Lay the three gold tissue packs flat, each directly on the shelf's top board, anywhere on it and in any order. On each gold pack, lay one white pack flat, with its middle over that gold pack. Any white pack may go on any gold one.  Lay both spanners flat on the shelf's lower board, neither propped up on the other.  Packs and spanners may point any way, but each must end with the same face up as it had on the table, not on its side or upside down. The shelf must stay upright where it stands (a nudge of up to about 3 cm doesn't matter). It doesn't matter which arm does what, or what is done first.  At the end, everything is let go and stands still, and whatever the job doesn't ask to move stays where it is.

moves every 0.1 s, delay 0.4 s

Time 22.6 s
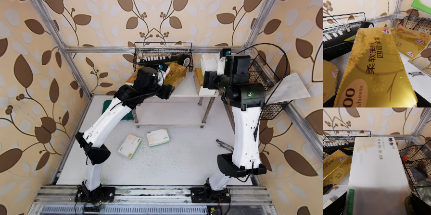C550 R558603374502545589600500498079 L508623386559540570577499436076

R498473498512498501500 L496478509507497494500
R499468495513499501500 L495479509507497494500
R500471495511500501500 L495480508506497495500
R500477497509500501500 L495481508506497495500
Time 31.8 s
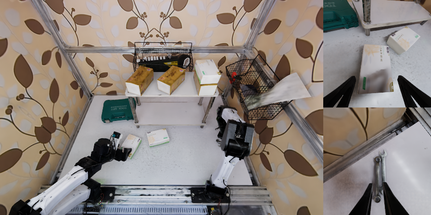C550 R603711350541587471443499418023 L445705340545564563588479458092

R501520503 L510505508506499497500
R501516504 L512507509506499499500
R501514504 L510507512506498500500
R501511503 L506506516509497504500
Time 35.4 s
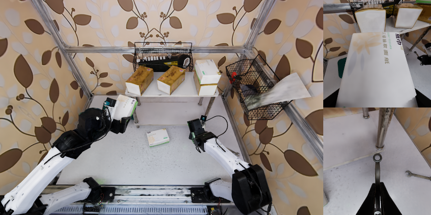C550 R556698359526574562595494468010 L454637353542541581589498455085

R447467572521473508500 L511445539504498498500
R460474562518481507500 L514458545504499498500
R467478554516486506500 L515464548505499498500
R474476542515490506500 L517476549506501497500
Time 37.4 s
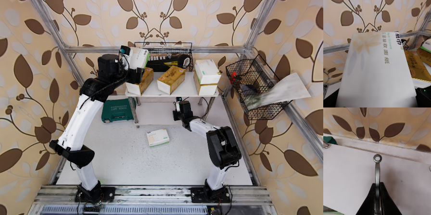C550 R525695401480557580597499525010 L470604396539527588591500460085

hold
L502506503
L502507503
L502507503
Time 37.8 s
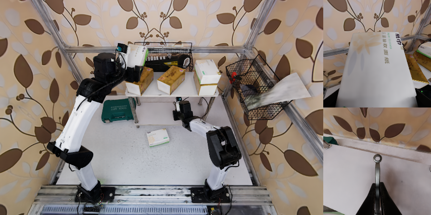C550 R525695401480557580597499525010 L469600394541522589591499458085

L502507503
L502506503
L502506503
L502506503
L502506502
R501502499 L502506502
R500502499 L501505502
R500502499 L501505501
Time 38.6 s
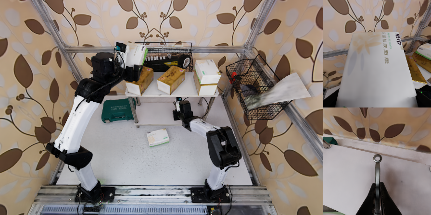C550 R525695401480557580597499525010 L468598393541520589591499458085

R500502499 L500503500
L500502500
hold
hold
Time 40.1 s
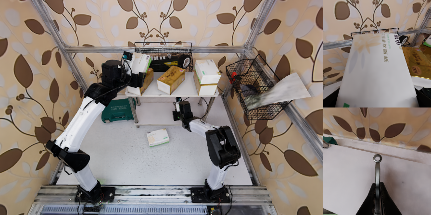C550 R525697402480557580597499525010 L471612397541527587591499458089

R501520501497500499511 L495486496504499498500
R501518500 L495487495504499498500
R501513497497500499500 L493488489503499499500
R502508494497500499500 L490489484
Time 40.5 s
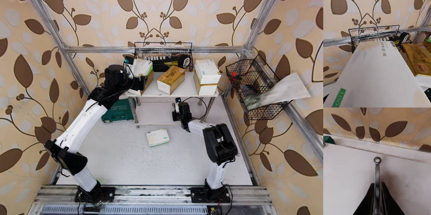C550 R524700404479555581597499525015 L472617398541526588591499458092

R507500478496502500500 L486488472
R512492463495503500500 L483487465
R526486448491514505500 L481490457501500500500
R538481445489526510500 L480493453501501501500
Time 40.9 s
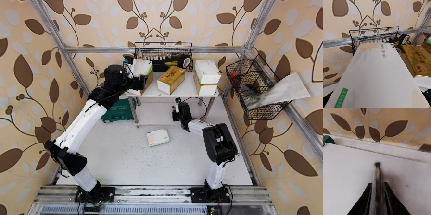C550 R524700404479555581597499525026 L472616398541525588591499458092

R547490445487536513500 L488515450499507503500
R552504444484541514500 L497536450497513506500
R554516446483544514500 L508556457497519509500
R556520447483545514500 L519563463499525509500
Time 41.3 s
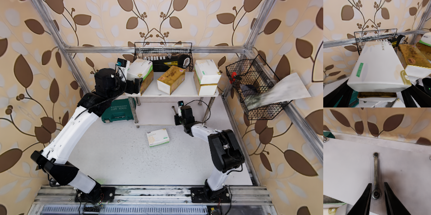C550 R529698393482559579598503520026 L466612388541522588591498458092

R557520450484547514500 L525567470502528508500
R559518452485548514500 L527566474504529507500
R560518455485549513500 L527562479507530505500
R559518455485549512500 L526558483510530503500
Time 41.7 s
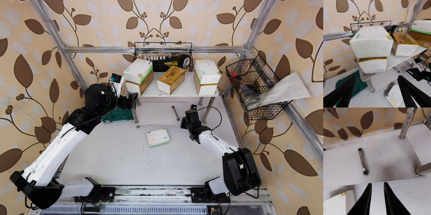C550 R541693378500565576597518485026 L462624372549527583586502449092

R558515457486550510500 L524557486511530501500
R556509460488550509500 L525557487512530501500
R556506464489550507500 L525560489512529500500
R555508463488550505500 L524564490511528500500
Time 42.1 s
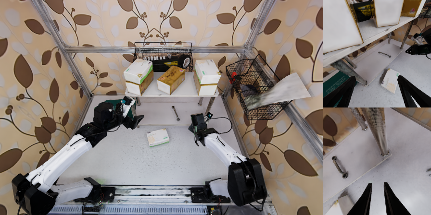C550 R557697366520575563577527442026 L469652364566536566569506428092

R554512462486550503500 L521562491510524499500
R552511461485550501500 L518558492509521498500
R551510462484550498500 L515546494508517498500
R550509463483550496500 L513538496507513498500
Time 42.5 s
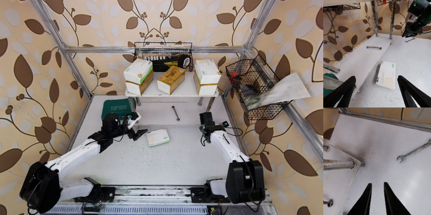C550 R574699357536584541537528411026 L475676360580537548547511413092

R545509467481545493500 L510522498506509498500
R541509470479540491500 L508515498504506498500
R531512475479530492500 L505507497502504498500
R524514478480523493500 L503505496501503498500
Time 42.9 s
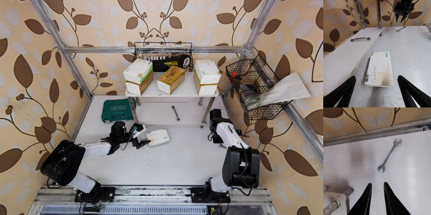C550 R590703351544589511488518402026 L479699358586538533531512406092

R514513479484514495500 L502505495
R507510481488507496500 L501506494498503500500
R503503483490503496500 L501508494497502500500
R502500484491501497500 L501508493497502501500
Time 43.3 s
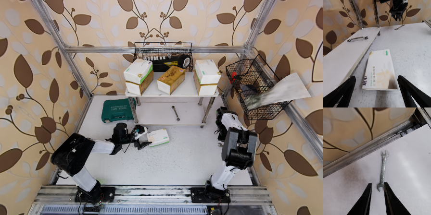C550 R602709348546587482452507413026 L481703359588535532527517405092

R502500484490501497500 L501508494497502501500
R502501484490500498500 L500505496
R502500484490500498500 L500504497
R502501484490500498500 L500503498
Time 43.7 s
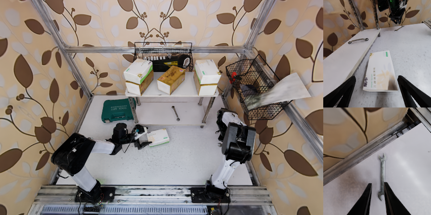C550 R604712347545586475445504417026 L481703359589534532527518405092

R501501484490500498500 L499503499
R500500487492500499500 L499503499
R499499490495500500500 L499502499
R499499494
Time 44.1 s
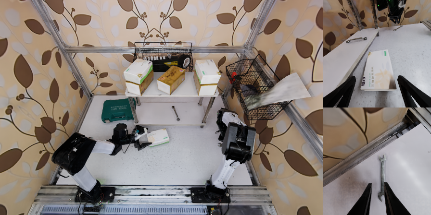C550 R605712347546585474444504417026 L481704358589534530526517405092

R499500497
hold
hold
hold
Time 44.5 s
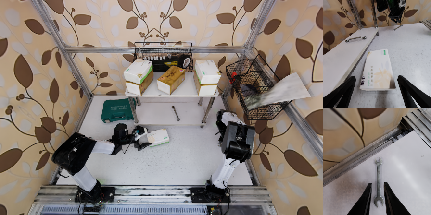C550 R605712344547582468444499417026 L481704357589535529525516405092

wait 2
R500499502
R500499502
R500499502
R500499502
R501505502501501500500 L502500501
R501510503 L504501502
R502519504501502500500 L505503503
R502526503 L506505503500501499500
R501530502 L506507504
R501529502 L506506505
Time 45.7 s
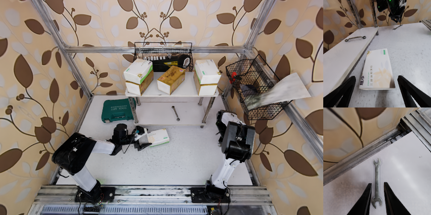C550 R605712343547582467444498417026 L481705357589535529525515405092

R501523503 L506507508503500498500
R501519503 L506508512504500498500
R501515503 L508510513502500498500
R500513502 L510512513500500497500
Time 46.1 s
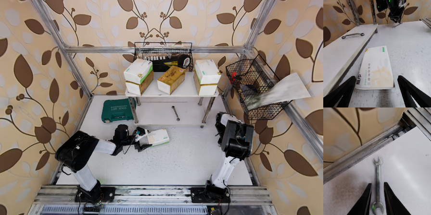C550 R605718343547582466444498417026 L481708357589537528525513404092

R500510501500502500495 L512517508490499496500
R500508500500502500495 L513523502481499495500
R500507499500501500491 L512522499481499496500
R500507499499501501491 L511511501488500495500
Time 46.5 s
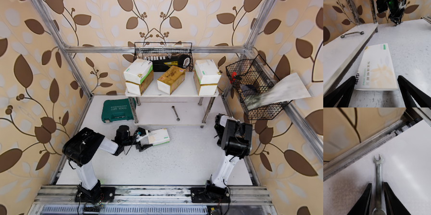C550 R605722344547582467444499417026 L483712359589535528524516404092

R500507499499501501491 L509501503495500495495
R499507500499501501493 L507496504498501496495
R499501500500501501495 L507493504500501496491
R498495500500501501495 L507492504501501497491
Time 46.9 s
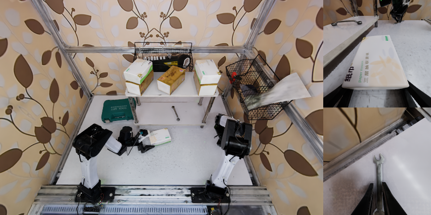C550 R606723344547582467443500418017 L485720359589538524526501403092

R497483499500496503495 L506493504501501497491
R496471498499492504495 L506493504501501497491
R490466498500480506506 L505489503500501498495
R485462498503469507500 L504485501500501499495
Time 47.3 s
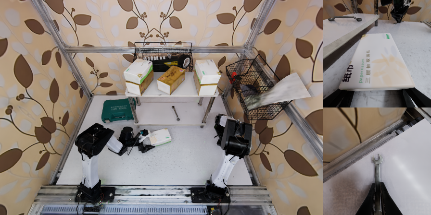C550 R606723344548582467443500418011 L485722359590537523526497404086

R478464500503459505500 L502473497499501500495
R472468507502452503500 L501459494498502500506
R468472517501449500500 L502435488500504498500
R466475520501448498500 L503422483500506496500
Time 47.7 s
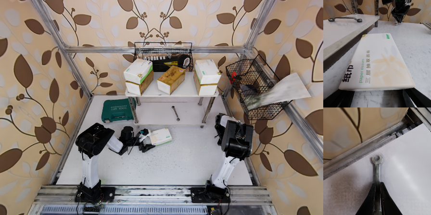C550 R605719342547583470450497414011 L486721360590537522526496403085

R465475522502448496500 L502416481499504496500
R463475523503449495500 L502416481498501497500
R461474526505449494500 L499418484497497498500
R458474529507449494500 L498420487496493499500
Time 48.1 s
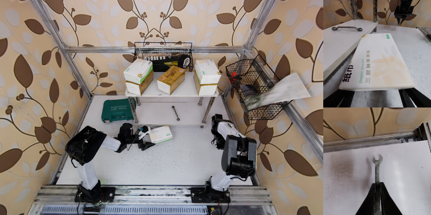C550 R596711341552585492491496400011 L486709358591536521524495403085

R455474530508449494500 L495420491496489500500
R453473532510450494500 L493420495497486501500
R450472535512450495500 L491420496497483501500
R447471538513450496500 L489419497498482500500
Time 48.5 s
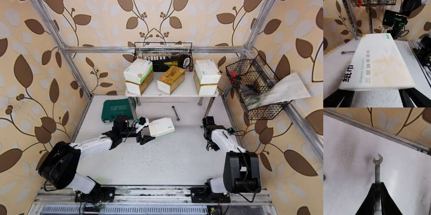C550 R584707344552584518541494409011 L489679353594528519521498402085

R444468545516450497500 L488420499499480499500
R442465551518450498500 L488419502500479498500
R444461563521454499500 L490420508500477498500
R447458573524457500500 L492421513501476498500
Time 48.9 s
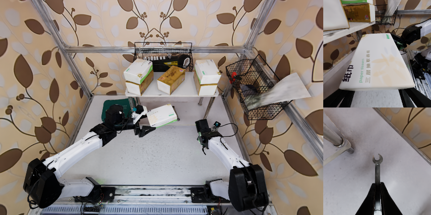C550 R572704349542581540575494434011 L490654351593525526527498404085

R454460585524463501500 L500434528500474499500
R461456593526469503500 L506451541497472501500
R470457591524476504500 L512469553496471502500
R475462583522481504500 L515479559496471502500
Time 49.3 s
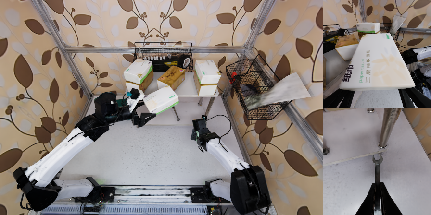C550 R557701361518577561597495477011 L490621350589518541542500409085

R479468569519486503500 L515487562498472501500
R482474558517490503500 L515488562500473499500
R485475545515493503500 L509498561501476499500
R487472537515495503500 L505506559502479499500
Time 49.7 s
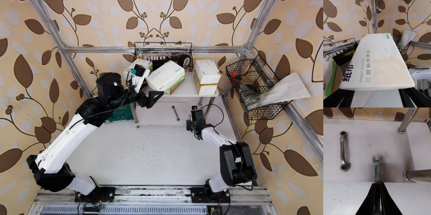C550 R549702383500573569600497503011 L498601361581515557558499419085

R490469528514496502500 L499515550502484500500
R492470521513496502500 L497516541502488500500
R493471518512496502500 L492509529502490499500
R493471517511497502500 L491500521504492497500
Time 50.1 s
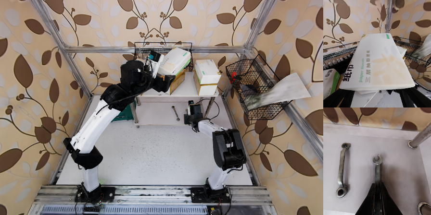C550 R546704396495570571600498509011 L508600380568515572573498431085

R493471517511497502500 L492494514505493496500
R493471517511497502500 L492491510505494497500
R493473516511497502500 L488482506505494496500
R495478512509498502500 L486477504506494495500
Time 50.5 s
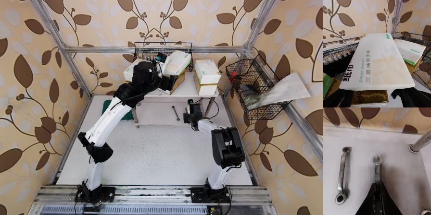C550 R545704398494569572599498510011 L511608390563519576577499436085

R497485507506499501500 L486478504506494496500
R498490503503499501500 L486478504506494496500
R499493501 L487481503505495497500
R500495500 L489484501504497497500
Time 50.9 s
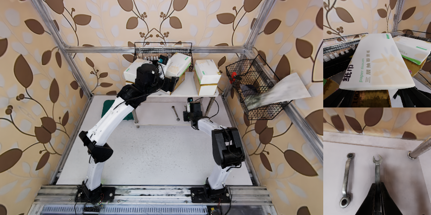C550 R544700401492564576599499512011 L512612392562520576578499437085

R501496499 L491487499503498498500
R501497499 L494489497
R501497499 L497494496
R501497499 L500499498
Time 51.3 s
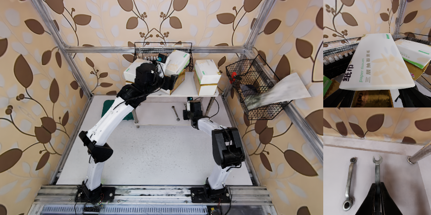C550 R544698402490562578599499513011 L511610393560517578580499439085

R501497499 L502504499
R501499499 L503507501
L503507501
R500502499 L503506501
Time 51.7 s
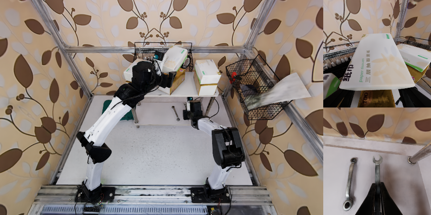C550 R543698402490561578599499513011 L508605393558512580581499441085

R500502499 L503506500
R500502499 L503506500
R500502499 L503506500
R500502499 L502504500
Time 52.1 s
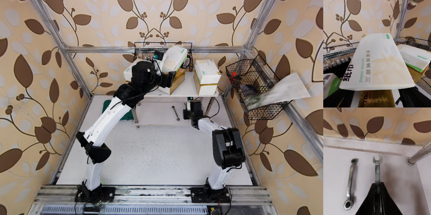C550 R544697402490561579599499513011 L508605393558512580581499441085

R500502499 L501502500
R500502499 L501502501
R500505499 L501505501
R500507500 L502508502
R500513501 L502513503
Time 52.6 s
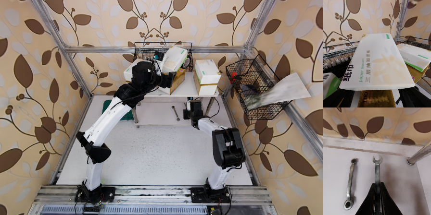C550 R544697402490561579599499513011 L508606393558513580581499441085

R500519502 L501510501
R500525503 L499502499503500497514
R500532502 L497493497505500495500
R500535501497500499500 L497495498504500497500
R500531500 L499499499503500498500
R500523500498501499516 L500498499
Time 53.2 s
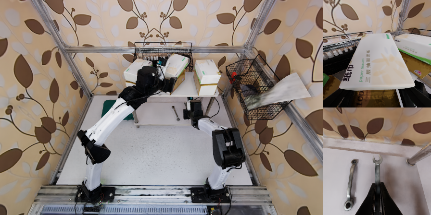C550 R544696403490560579599499513011 L510616395557520579581500441085

R500517500499501499516 L499497499
R500517499498500499511 L497494498
R501520497497500499500 L497494498
R502515492496500499500 L495495493
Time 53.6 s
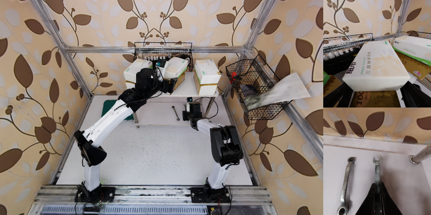C550 R543701403490560579599499513011 L510616395558515580581499441092

R502510489496500499500 L492497488
R504501472496500499500 L484495479
R506489457496500499500 L479492473
R507484448 L475486463
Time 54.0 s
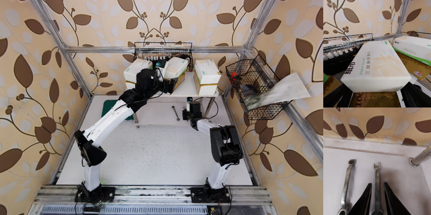C550 R543700404490558581599499513026 L510616395558515580581499441092

R507483450 L474481455
R505497461 L476481453
R504511469495501499500 L478484457501500499500
R502517480494501499500 L481493474
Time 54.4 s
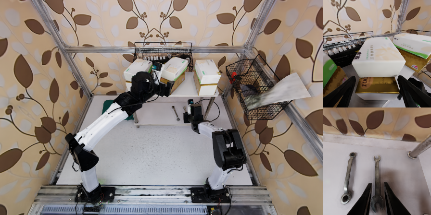C550 R544699397490560579599499513026 L505617389558516580581499441092

R501516487495501499500 L484504488498498502500
R501510492496501499500 L492514499496498504500
R500507493497501499500 L498520503495498505500
R500507493497501499500 L500518504496499505500
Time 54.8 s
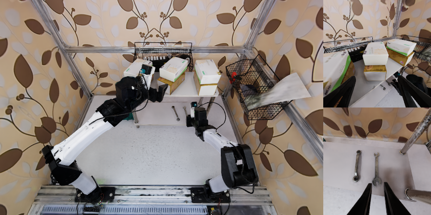C550 R546693386490558581599500513026 L496607374560510580580498440092

R500507494497501499500 L501517503496499504500
R501507494 L501516503496499504500
R501505496 L501515503496499504500
R501503497 L500513503497499503500
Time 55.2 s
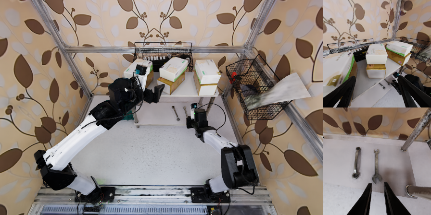C550 R546695385490559580599499513026 L494605371560509580580498440092

L501510503498499502500
L502508502
L501503502
L501501502
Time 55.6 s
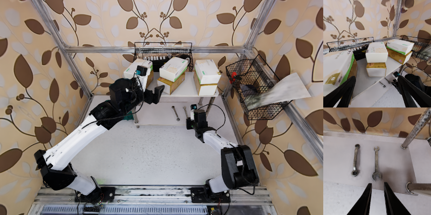C550 R546696384491561579599499513026 L494607371559511580580499441092

hold
L502501501
hold
hold
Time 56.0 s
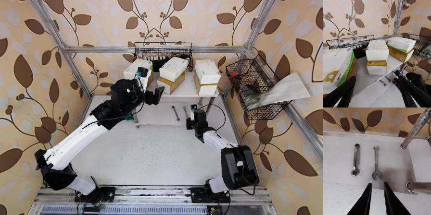C550 R547697384491561578599499512026 L493609371558513580581499441092

hold
hold
hold
hold
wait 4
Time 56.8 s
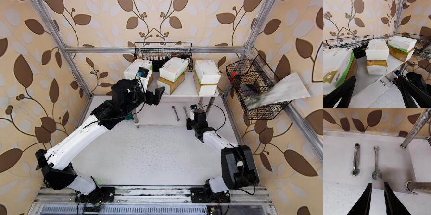C550 R547697384491561578599499512026 L494610372558514580581499441092

hold
hold
hold
hold
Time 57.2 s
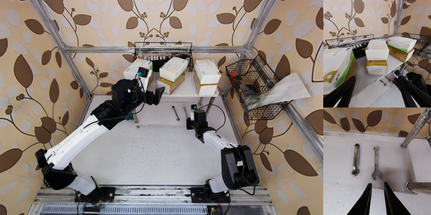C550 R547697384491561578599499512026 L494610372558513580581499441092

hold
hold
hold
hold
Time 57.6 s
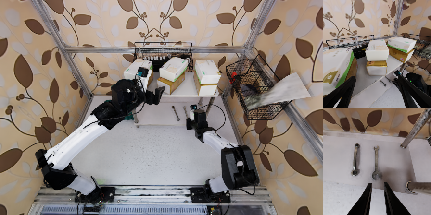C550 R547697384491561578599499512026 L494609372558513580581499441092

done
